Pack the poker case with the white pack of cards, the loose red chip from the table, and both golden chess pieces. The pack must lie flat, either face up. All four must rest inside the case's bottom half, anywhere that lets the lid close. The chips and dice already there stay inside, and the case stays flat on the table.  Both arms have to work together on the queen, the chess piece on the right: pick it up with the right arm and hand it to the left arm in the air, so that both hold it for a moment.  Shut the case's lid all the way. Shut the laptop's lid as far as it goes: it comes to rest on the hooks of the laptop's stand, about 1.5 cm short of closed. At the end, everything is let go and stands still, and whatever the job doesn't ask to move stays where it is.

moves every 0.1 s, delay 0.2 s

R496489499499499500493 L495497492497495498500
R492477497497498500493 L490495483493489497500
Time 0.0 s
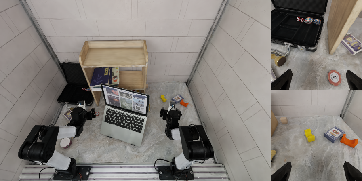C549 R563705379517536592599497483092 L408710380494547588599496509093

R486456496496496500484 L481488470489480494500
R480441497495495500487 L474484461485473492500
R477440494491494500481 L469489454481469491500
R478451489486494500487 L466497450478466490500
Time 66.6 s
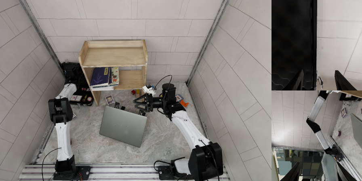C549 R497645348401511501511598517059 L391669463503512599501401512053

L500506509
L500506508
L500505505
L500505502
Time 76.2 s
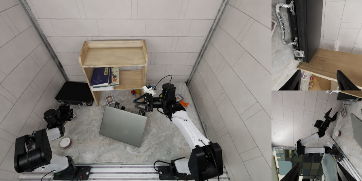C549 R497645348401511501511598517059 L383694379503530595501405530060

L499498500
L499498500
hold
hold
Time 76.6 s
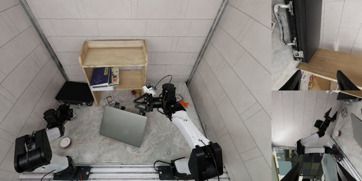C549 R497645348401511501511598517059 L383693379503530595501405530060

hold
hold
hold
hold
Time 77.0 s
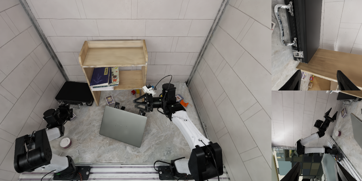C549 R497645348401511501511598517059 L382693379503530595501404530060

hold
hold
hold
hold
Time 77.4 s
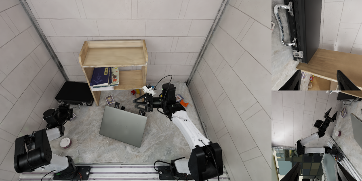C549 R497645348401511501511598517059 L382693379503529596501404529060

done
